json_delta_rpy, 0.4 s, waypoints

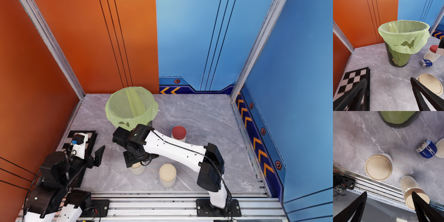R 173 47 175, 14 8 -99, 36 -93 -3, 93. L 207 258 240, 91 -22 -35, -25 -97 -6, 93. Camera -117 -61 868, 64 -1 -77, 0 -100 0

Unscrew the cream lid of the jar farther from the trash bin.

{"right": {"position": {"x": -40.8, "y": -87.3, "z": 5.9}, "rotation": {"roll": -4.6, "pitch": 7.2, "yaw": -28.1}, "grip": 1.00}, "left": {"rotation": {"roll": 0.0, "pitch": 0.0, "yaw": 0.1}, "grip": 1.00}}
